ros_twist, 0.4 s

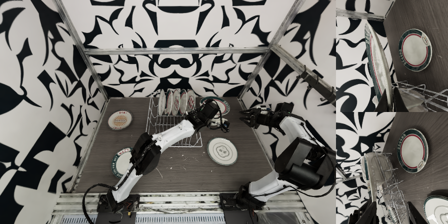R 401 -375 203, 63 59 -50, -37 -34 -87, 41. L 416 -191 206, 70 -50 -51, -47 22 -86, 5. Camera -53 68 803, 63 -1 -78, -1 -100 1

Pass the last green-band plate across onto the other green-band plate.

right_twist: {linear: {x: -0.041, y: 0.022, z: 0.071}, angular: {x: 0.03, y: -0.14, z: -0.01}}
right_gripper: {position: 0.042}
left_twist: {linear: {x: 0.009, y: -0.006, z: -0.021}, angular: {x: 0.13, y: -0.10, z: -0.05}}
left_gripper: {position: 0.000}
